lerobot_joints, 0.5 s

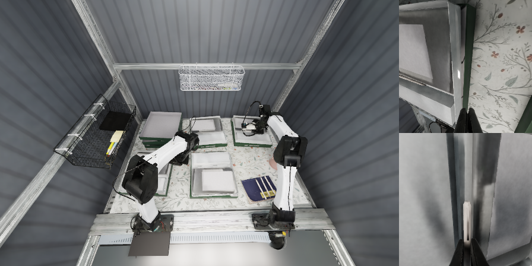R joints -5 137 125 -57 -4 -89, 549 -337 81, 34 6 -94, 94 -10 33, 7. L joints -31 105 83 -81 -21 -33, 276 210 116, -1 42 -91, -1 -91 -42, 0. Camera -46 68 798, 63 0 -78, -1 -100 -1
{"right_j1.pos": -4.8, "right_j2.pos": 137.3, "right_j3.pos": 124.7, "right_j4.pos": -56.6, "right_j5.pos": -4.3, "right_j6.pos": -88.9, "right_grip.pos": 7, "left_j1.pos": -30.9, "left_j2.pos": 104.8, "left_j3.pos": 83.2, "left_j4.pos": -81.5, "left_j5.pos": -21.0, "left_j6.pos": -33.0, "left_grip.pos": 0}

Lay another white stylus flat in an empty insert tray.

{"right_j1.pos": -4.9, "right_j2.pos": 138.1, "right_j3.pos": 125.5, "right_j4.pos": -56.3, "right_j5.pos": -5.6, "right_j6.pos": -89.5, "right_grip.pos": 0, "left_j1.pos": -30.9, "left_j2.pos": 103.3, "left_j3.pos": 83.3, "left_j4.pos": -82.3, "left_j5.pos": -20.4, "left_j6.pos": -32.9, "left_grip.pos": 0}
